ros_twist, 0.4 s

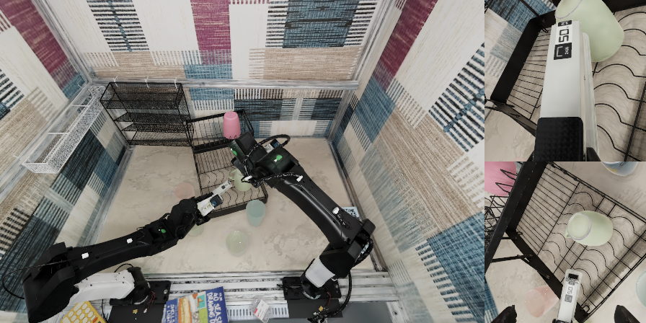R 316 -87 312, 63 12 -77, -51 -67 -53, 71. L 286 72 152, 82 -35 -44, -57 -54 -62, 30. Camera -116 -62 882, 63 -1 -78, -3 -100 -1

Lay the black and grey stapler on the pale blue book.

right_twist: {linear: {x: 0.001, y: 0.000, z: -0.001}, angular: {x: -0.01, y: 0.00, z: 0.01}}
right_gripper: {position: 0.070}
left_twist: {linear: {x: 0.003, y: -0.162, z: -0.018}, angular: {x: -0.04, y: -0.34, z: -0.01}}
left_gripper: {position: 0.000}
